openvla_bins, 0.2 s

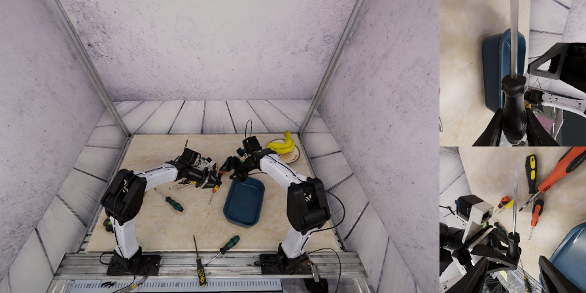R 33 125 867, -70 38 60, 69 57 45, 65. L -11 175 869, 89 40 23, 43 -54 -72, 25. Camera 889, -1 -66 -75

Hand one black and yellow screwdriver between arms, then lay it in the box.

122 133 135 128 128 128 189 128 128 128 128 128 128 0
